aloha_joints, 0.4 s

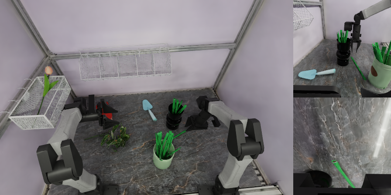R joints 6 108 79 -62 -13 91, 332 -191 69, -4 22 -98, -100 -9 2, 28. L joints 14 90 73 -64 80 81, 317 217 221, 26 -95 -18, -96 -27 2, 74. Camera -96 43 858, 66 1 -75, 0 -100 -2
[0.240, 1.575, 1.270, -1.120, 1.395, 1.409, 1.00, 0.096, 1.883, 1.383, -1.087, -0.220, 1.581, 0.37]

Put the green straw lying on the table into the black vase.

[0.240, 1.575, 1.270, -1.120, 1.395, 1.409, 1.00, 0.104, 1.899, 1.378, -1.053, -0.204, 1.603, 0.40]
